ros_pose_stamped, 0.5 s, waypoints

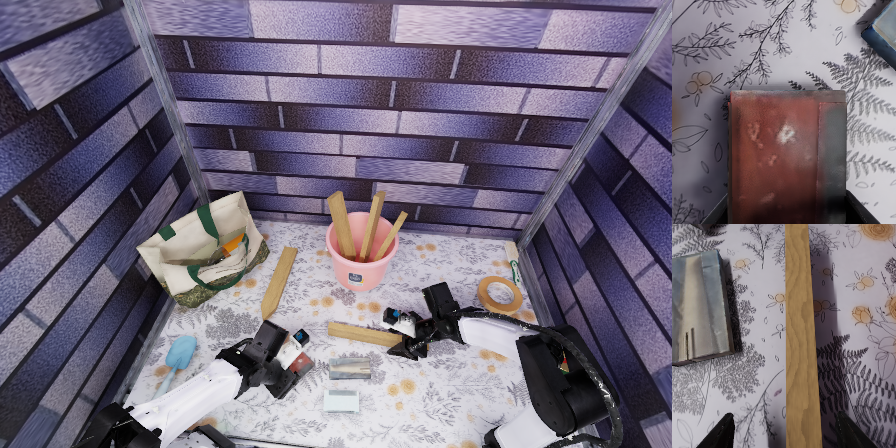R 270 -109 44, 12 68 -73, 98 -20 -3, 59. L 193 171 24, 28 -29 -92, -71 -70 0, 62. Camera -115 51 885, 70 -1 -71, -1 -100 1
right_pose: {position: {x: 0.2697, y: -0.1090, z: 0.0436}, orientation: {x: -0.725, y: -0.582, z: -0.277, w: 0.244}}
right_gripper: {position: 0.0593}
left_pose: {position: {x: 0.1933, y: 0.1715, z: 0.0238}, orientation: {x: 0.903, y: -0.378, z: 0.187, w: 0.081}}
left_gripper: {position: 0.0621}

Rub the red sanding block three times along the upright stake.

right_pose: {position: {x: 0.2889, y: -0.0406, z: 0.0477}, orientation: {x: -0.775, y: -0.608, z: -0.130, w: 0.113}}
right_gripper: {position: 0.0628}
left_pose: {position: {x: 0.1953, y: 0.1723, z: 0.0169}, orientation: {x: 0.906, y: -0.374, z: 0.184, w: 0.078}}
left_gripper: {position: 0.0431}
